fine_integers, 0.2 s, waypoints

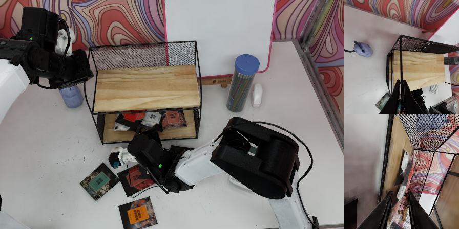R 337 58 44, 88 25 -41, 37 18 91, 31. L 399 183 241, 52 -32 -79, -1 -93 37, 4. Camera -120 -1 790, 57 -3 -82, -6 -100 -1
33684,5811,4418,12446,17861,10961,3055,39868,18262,24090,26677,1370,7524,352

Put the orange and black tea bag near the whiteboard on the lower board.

27568,4202,8418,13093,16943,11239,3198,39423,18284,23894,26822,1330,7100,0
